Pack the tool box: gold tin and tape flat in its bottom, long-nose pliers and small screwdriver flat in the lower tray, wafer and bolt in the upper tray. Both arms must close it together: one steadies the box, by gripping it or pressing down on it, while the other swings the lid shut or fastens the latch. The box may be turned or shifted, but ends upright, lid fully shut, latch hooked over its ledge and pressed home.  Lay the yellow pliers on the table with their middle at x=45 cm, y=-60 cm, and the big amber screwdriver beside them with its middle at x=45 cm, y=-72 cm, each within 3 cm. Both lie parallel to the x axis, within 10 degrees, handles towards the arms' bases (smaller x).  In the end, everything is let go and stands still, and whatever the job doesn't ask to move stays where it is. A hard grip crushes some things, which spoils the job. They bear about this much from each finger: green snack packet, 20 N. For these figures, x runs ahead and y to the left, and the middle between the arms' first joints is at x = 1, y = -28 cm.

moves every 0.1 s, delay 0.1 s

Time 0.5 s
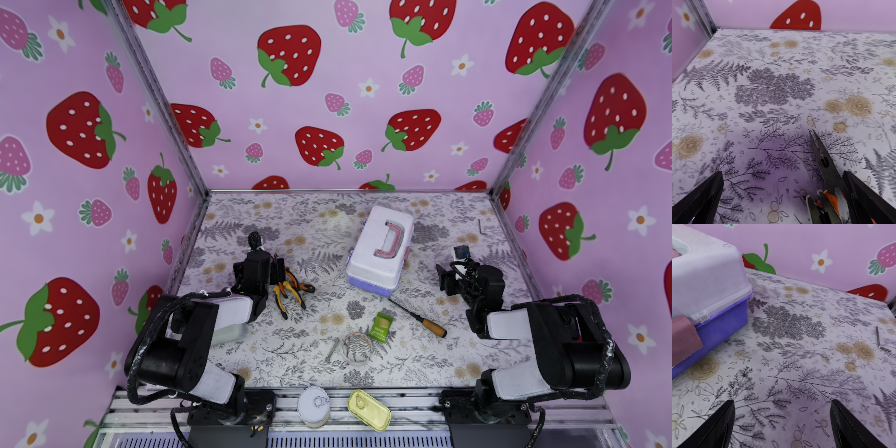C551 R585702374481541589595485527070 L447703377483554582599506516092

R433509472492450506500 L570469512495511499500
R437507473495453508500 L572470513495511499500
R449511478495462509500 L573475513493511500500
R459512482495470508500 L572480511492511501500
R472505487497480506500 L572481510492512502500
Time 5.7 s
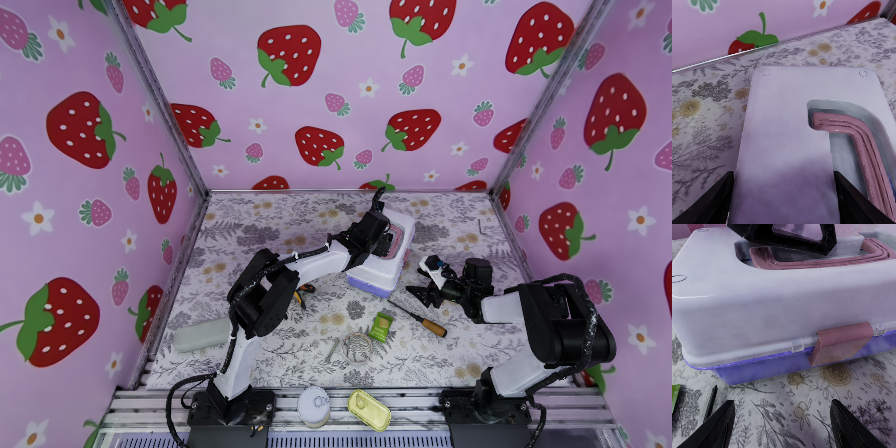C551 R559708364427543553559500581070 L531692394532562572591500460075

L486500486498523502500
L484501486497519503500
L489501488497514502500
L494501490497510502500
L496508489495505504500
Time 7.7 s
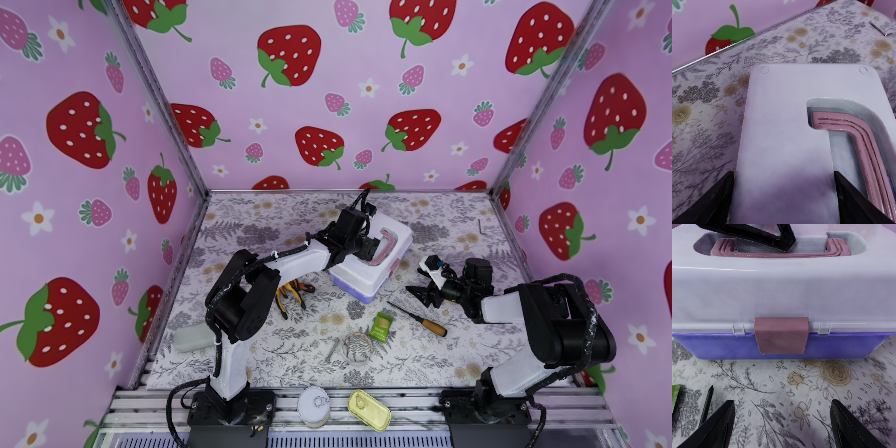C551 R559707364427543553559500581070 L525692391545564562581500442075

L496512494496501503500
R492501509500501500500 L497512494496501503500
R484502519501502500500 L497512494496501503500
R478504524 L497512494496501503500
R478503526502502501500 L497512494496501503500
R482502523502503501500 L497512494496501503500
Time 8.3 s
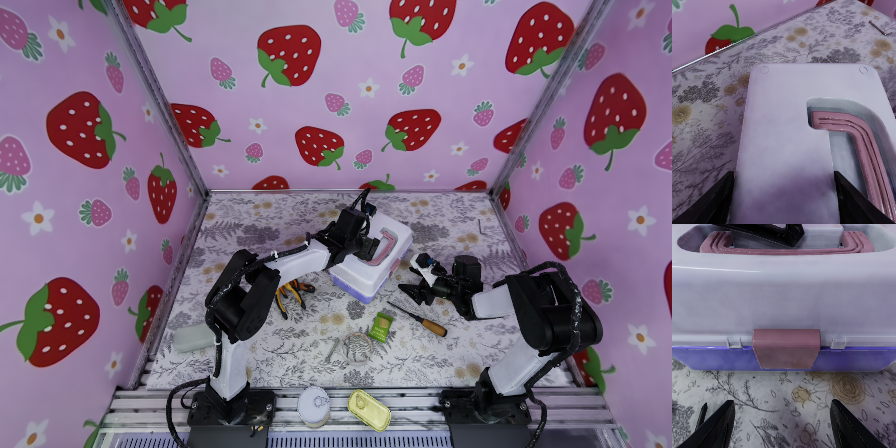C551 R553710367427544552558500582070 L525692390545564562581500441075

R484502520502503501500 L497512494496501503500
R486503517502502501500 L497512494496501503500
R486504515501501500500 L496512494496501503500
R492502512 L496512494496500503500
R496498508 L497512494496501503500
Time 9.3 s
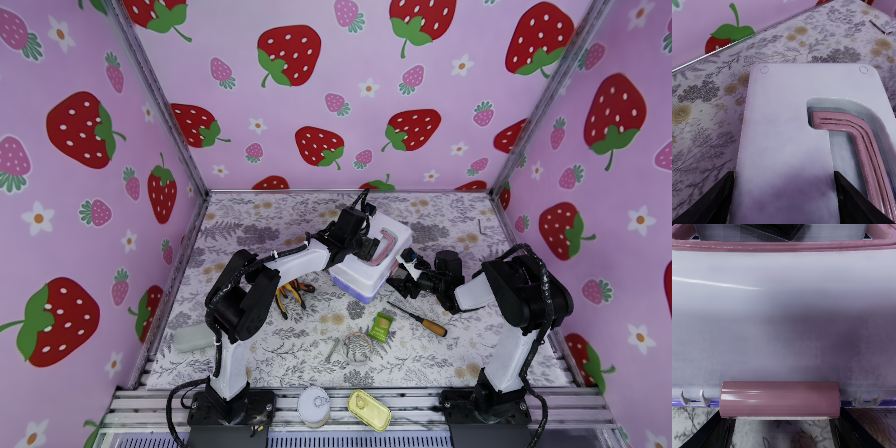C551 R545714374427545552558500581066 L525693390544565562581500441075

R499497502501500501488 L496512495497500502500
R499496502502500501488 L497512495497500502500
R499496502502500501488 L497512495497500502500
R499496502501500501488 L497512495497500502500
R500497503502500500489 L497512495497501502500
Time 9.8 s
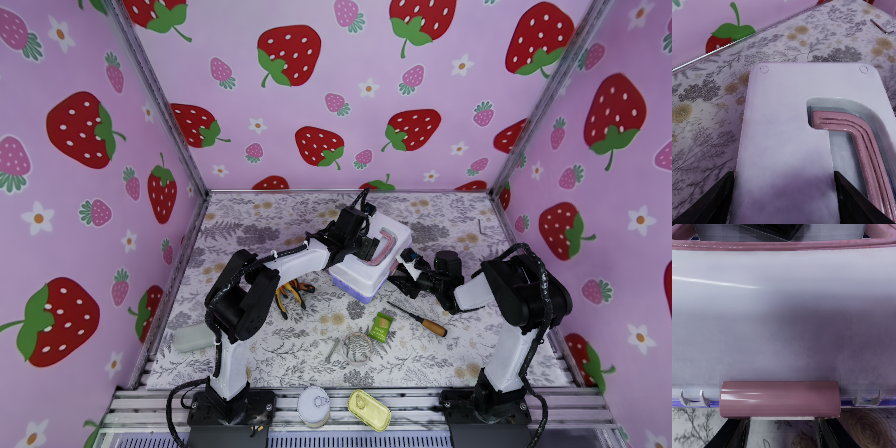C551 R545714374427544552558501581046 L524693390544565562581500442075

R501497503502500500490 L498512495497501502500
R501497503502500500494 L498512495497501502500
R501497503502500500494 L498512495497501502500
R500497502501500500494 L498512495497501502500
R500497502501500500504 L498512495497501502500
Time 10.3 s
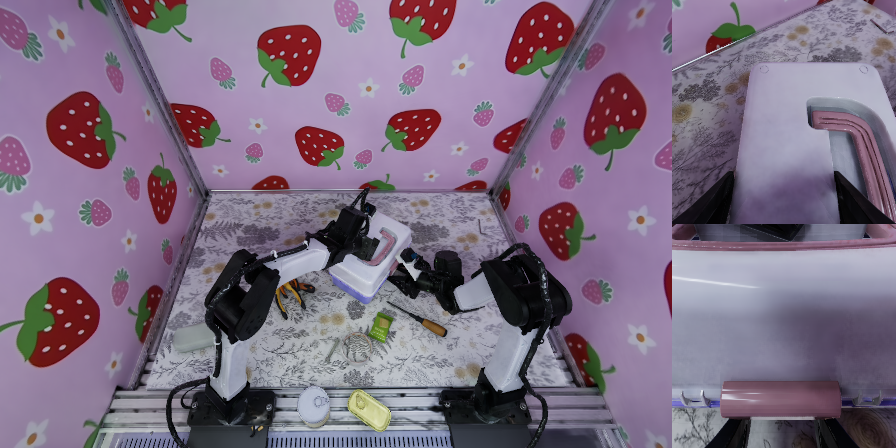C551 R545714374427544552558501581046 L524693390544565562581500442075

R500497502 L498512495497501502500
R500497502 L498512495497501502500
R502497499 L498512495497501502500
R505497496 L498512495497501502500
R507496494 L498512495497501502500
R509494492 L498512495497501502500
R510492492 L498512495497501502500
R511489492 L498512495497501502500
R509489493 L498512495497501502500
R506490495 L498512495497501502500
R505492496 L498512495497501502500
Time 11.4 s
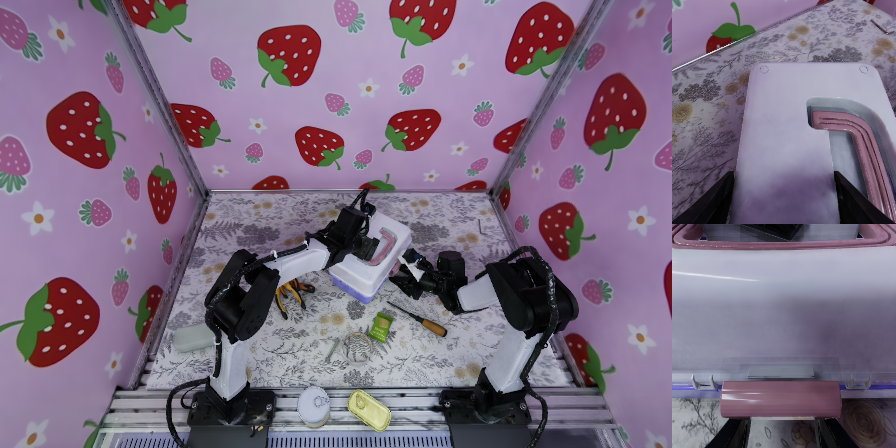C551 R547713372427545551558501582046 L524692391544565562581500442075

R504493497 L498512495497501502500
R504493497 L498512495497501502500
R504493497 L498512495497501502500
R503494497 L498512495497501502500
R502496498 L498512495497501502500
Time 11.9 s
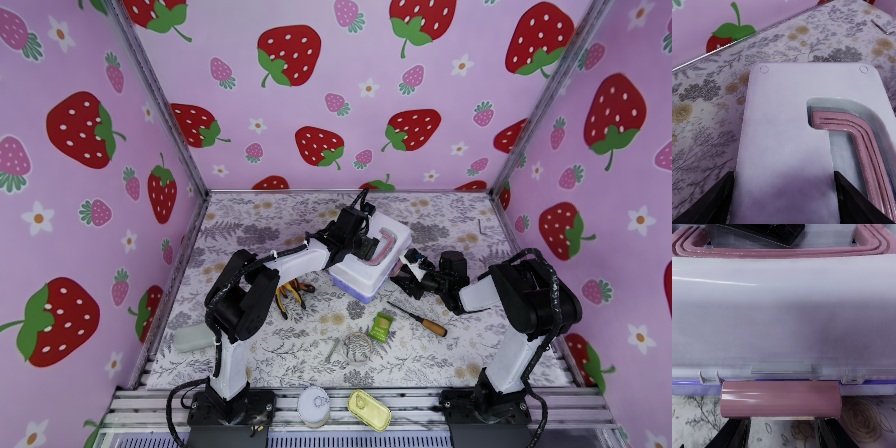C551 R548712372427544552558501582046 L524692391544565562581500442075

L498512495497501502500
L498512494497501502500
R500503499 L499512494497501502500
R500503499 L499512494497501502500
R500503499 L498512494497501502500
R500503499 L498512494497501502500
R500503499 L499512494497501502500
R500503499 L498512494497501502500
R500503499 L498512494497501502500
R500503499 L498512494497501502500
R500503499 L499512494497501502500
R501503500 L498512495497501502500
R501502500 L498512495497501502500
R501502500 L498512495497501502500
R500502499 L498512495497501502500
R500502499 L498512495497501502500
R501502500 L498512495497501502500
R501502500500500499523 L498512495497501502500
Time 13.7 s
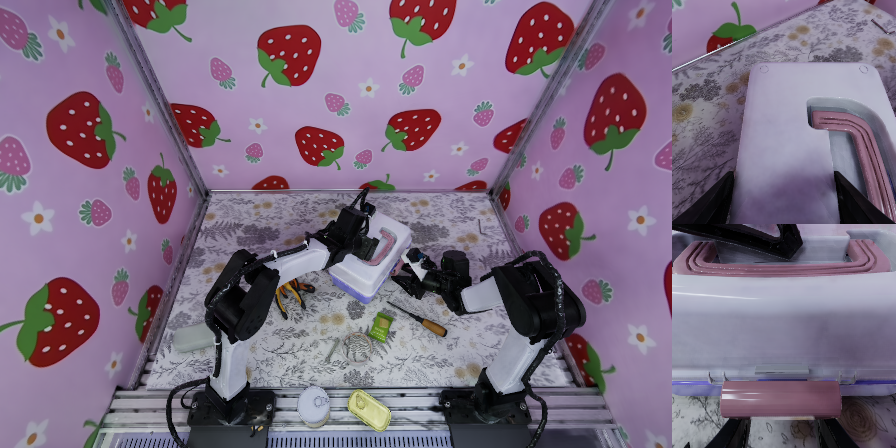C551 R548711372426543552558501582046 L524693391544565562581500442075

R501502500500500499523 L499512495497501502500
R499502498499500500515 L501505496497501500500
R498503496497499502500 L503498497497501497500
R505502486494498502500 L502494497491503489500
R512501477492497501500 L500490498484504480500
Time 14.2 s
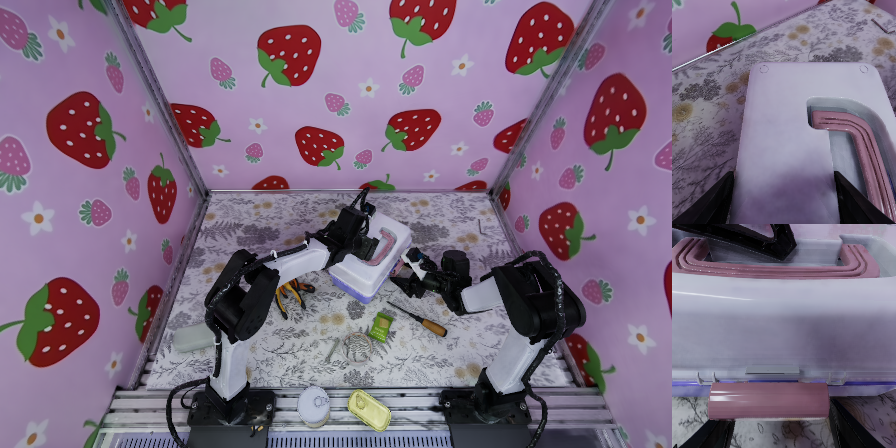C551 R549711373428543554559496581068 L524692390544565562581500442075

R519496471491497499500 L499485499478505471500
R523490469490497498500 L496484501475505466500
R520486475492497498500 L494485503474504464500
R518485479493498498500 L494485505474504464500
R508495482492497499500 L494486507475504464500
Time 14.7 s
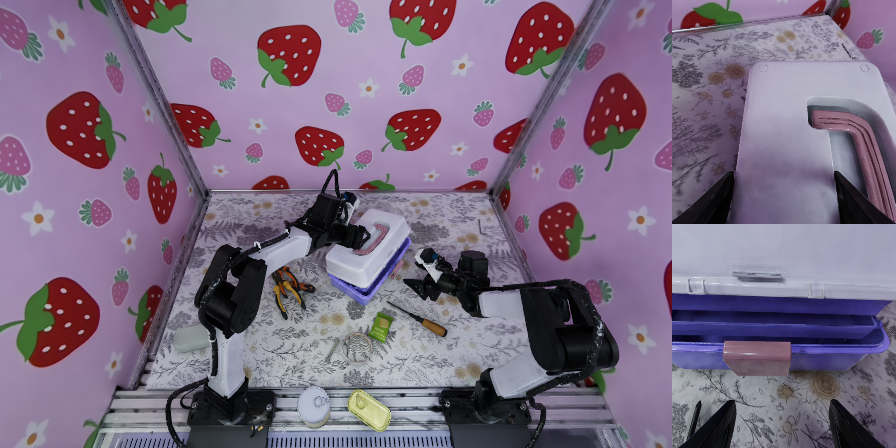C551 R558704368431546556560495580068 L518689393564562545575463445075

R502501486492497500500 L495486511476504463500
R497505490493496502500 L495488513476503463500
R497503493494497502500 L494488515477503463500
R497500496496497503500 L493490516478503464500
R497500496496498503500 L491492517479502465500
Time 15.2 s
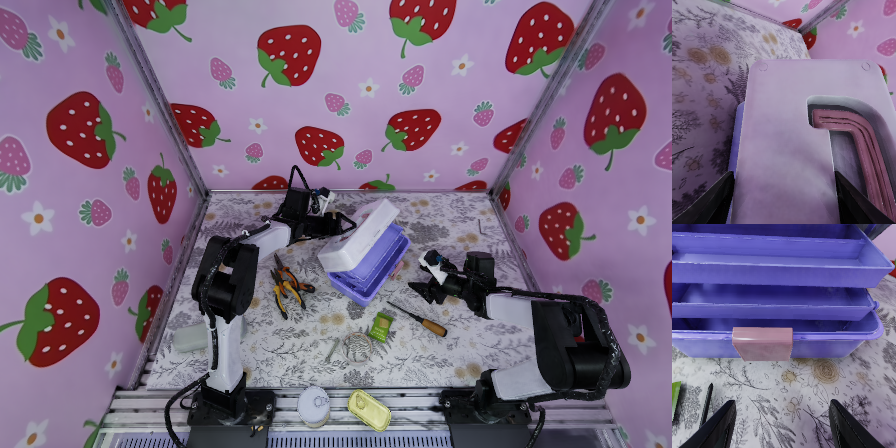C551 R560703364431550553559496580068 L510688398586543529551422463075

R497499498497498502500 L491500516482501471500
R498500498498499502500 L490507515484499476500
L495504512490498484500
L499501509494498491500
L501500507498498495500
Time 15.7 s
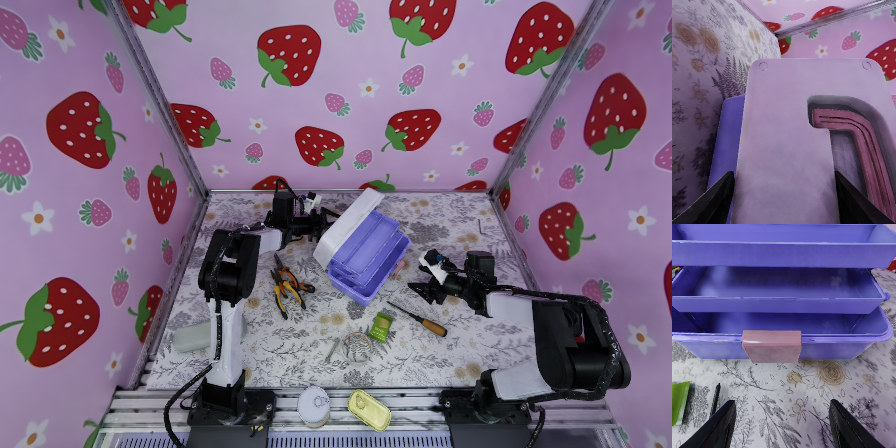C551 R559703364429549551558499582068 L505691402595521521525405482075

L502500506499498497500
L502500506500498497518
L502500506500498498518
L501497506503498498512
L501491506507499499500
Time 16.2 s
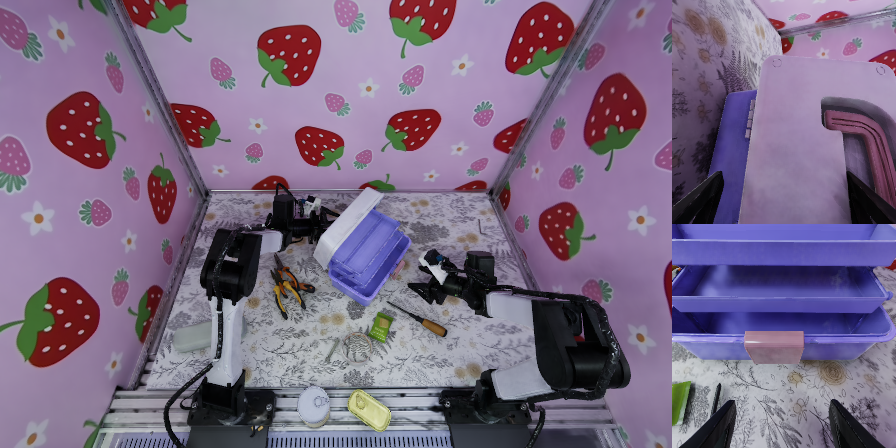C551 R559703364429549551558499582068 L505693402596520521523403491092

L502491506509499499500
L502491506509499499500
L501491506509499499500
L501491504508500499500
L500492503506500499500
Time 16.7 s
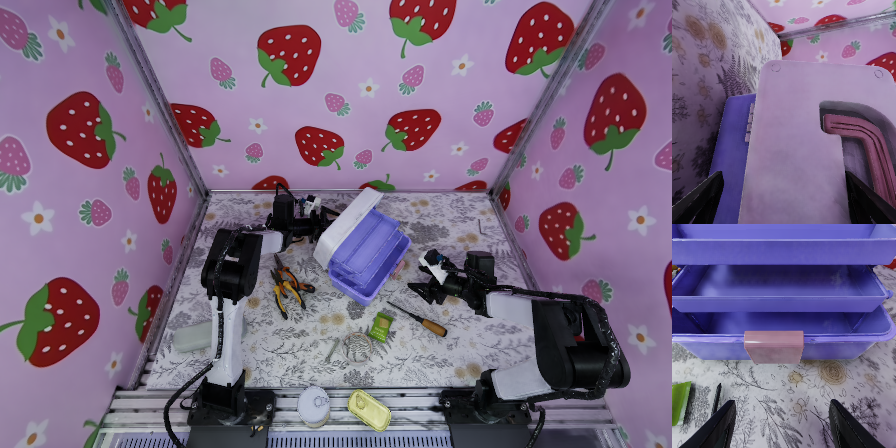C551 R559703364429549550558500582068 L505693403595519522522403489092

L500494501504500499500
L500496500
L500498500
L500498500
hold
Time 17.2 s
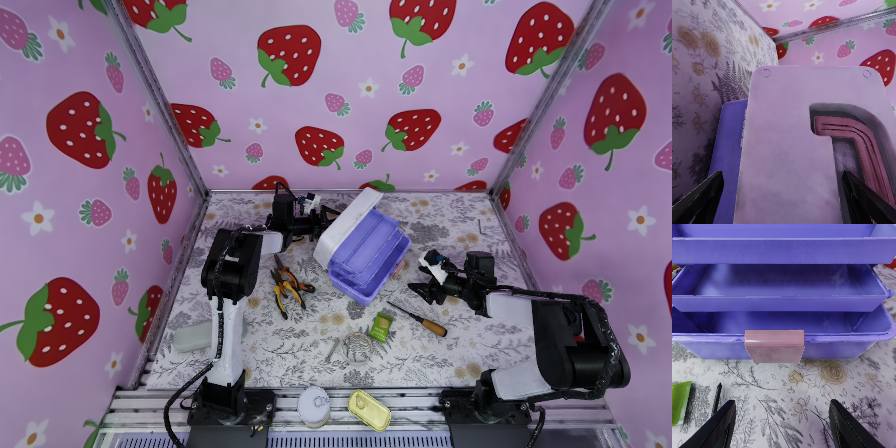C551 R559703364429549551558500582068 L505691403596518523522404485092

L499499500
L498498501
L497498502499501501500
L495498503
L492497504
L491496506
L486485509502501502500
L482476512505500504500
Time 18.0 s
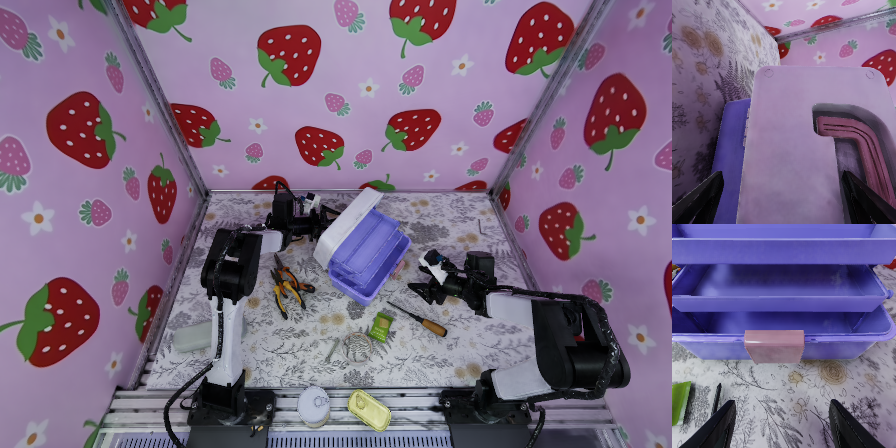C551 R559703364429549551558500582068 L505691404595519523523404485092

L488454507516498509500
L496434501526496513500
L506418491545494521500
L513410485561493528500
L516426477567492533500
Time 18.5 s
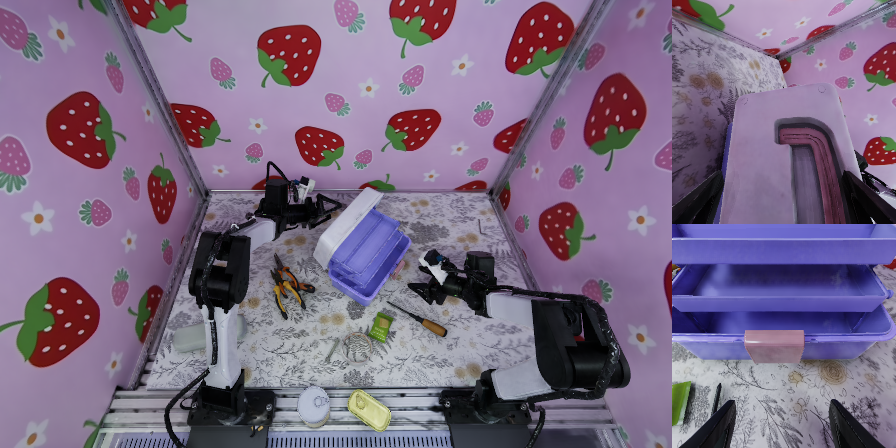C551 R559703364429549551558500582068 L502675406591525534537415462092

L514448475566489537500
L508467478563486539494
L503469482563484541494
L499461481564482542488
L496451480566481542488
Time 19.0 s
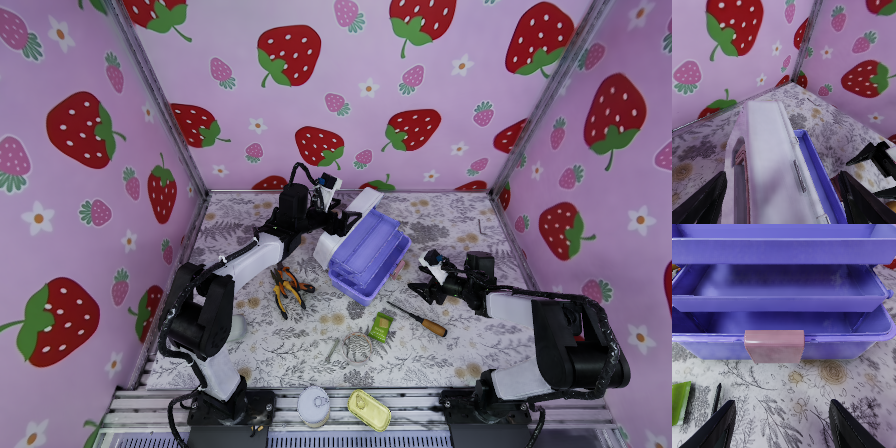C551 R559703364429549551558500582068 L512661391576528559564486424085

L491450477564478542488
L486453476562475542488
L480467472557471544488
L475477469553467544488
L471490465546464544488
